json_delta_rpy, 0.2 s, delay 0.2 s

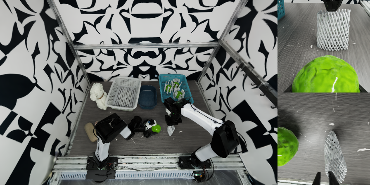R 222 -163 111, -2 3 -100, 13 -99 -3, 13. L 220 -61 41, 12 -93 -34, -99 -13 1, 67. Camera -127 63 907, 63 0 -78, -1 -100 0

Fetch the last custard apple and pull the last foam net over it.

{"right": {"position": {"x": -0.3, "y": 0.1, "z": -0.4}}, "left": {"grip": 0.61}}
